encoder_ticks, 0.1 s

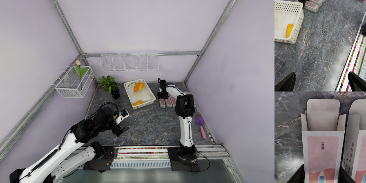R joints 10 135 112 -57 4 8, 491 -234 25, 18 -3 -98, 1 -100 4, 56. L joints -42 46 51 -51 11 13, 154 115 219, 35 -61 -71, -87 -50 0, 88. Camera -47 22 791, 64 1 -77, 1 -100 0
2159,3590,3323,1396,2092,2136,56,1570,2574,2624,1471,2178,2192,88

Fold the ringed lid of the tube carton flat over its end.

2158,3498,3290,1402,2094,2136,55,1570,2574,2624,1471,2178,2192,89
